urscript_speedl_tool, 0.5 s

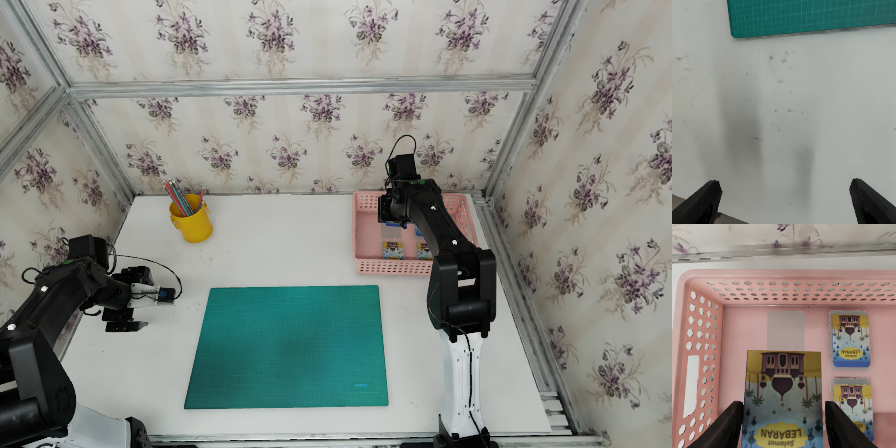R 157 752 666, 2 85 52, 100 1 -4, 56. L -449 790 425, 13 94 31, 0 32 -95, 87. Camera 881, 0 76 64, 100 0 0

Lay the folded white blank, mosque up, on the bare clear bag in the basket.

speedl(in_tool([0.006, 0.008, 0.006, 0.00, 0.01, -0.01]), a=5) # right
rq_move(102) # right
speedl(in_tool([0.000, 0.000, 0.000, 0.00, 0.00, 0.00]), a=5) # left
rq_move(0) # left
